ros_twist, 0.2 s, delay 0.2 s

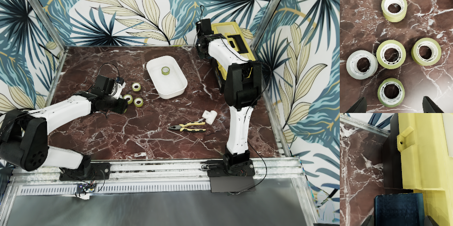R 545 -264 156, 61 -34 -71, 6 -88 48, 53. L 299 177 69, 48 -21 -85, -40 -92 0, 63. Camera -174 -34 842, 47 -2 -88, -3 -100 1

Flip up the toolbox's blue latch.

right_twist: {linear: {x: 0.000, y: 0.000, z: 0.002}, angular: {x: 0.00, y: 0.00, z: 0.00}}
right_gripper: {position: 0.048}
left_twist: {linear: {x: 0.001, y: -0.002, z: 0.000}, angular: {x: 0.00, y: 0.00, z: 0.00}}
left_gripper: {position: 0.064}
